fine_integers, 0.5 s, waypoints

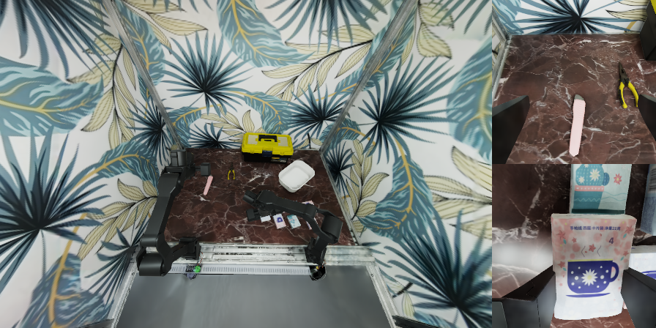R 183 -65 68, 9 -12 -99, 23 -96 14, 43. L 354 302 285, 76 -2 -64, -1 -100 2, 86. Camera -95 40 891, 61 0 -79, 2 -100 1
18251,-6517,6759,29884,3562,1181,4348,35417,30177,28527,28299,-17,13161,8600

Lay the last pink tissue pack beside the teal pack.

16191,-6636,6313,29794,3722,1304,4212,35417,30161,28544,28281,10,13177,8600
